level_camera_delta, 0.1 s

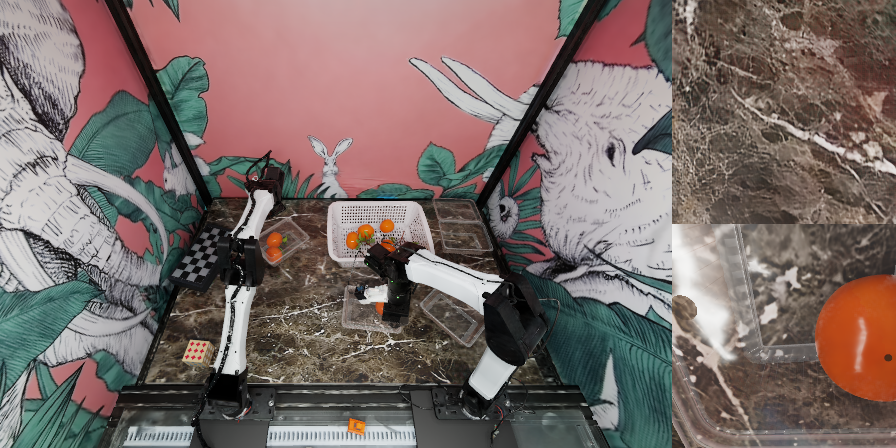R 184 795 337, 10 99 -10, 24 8 97, 79. L -255 793 701, -36 86 36, 73 2 69, 79. Camera 882, 1 77 64, 100 -1 0

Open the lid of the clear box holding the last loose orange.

R482486518511501511501 L500500500500500500501
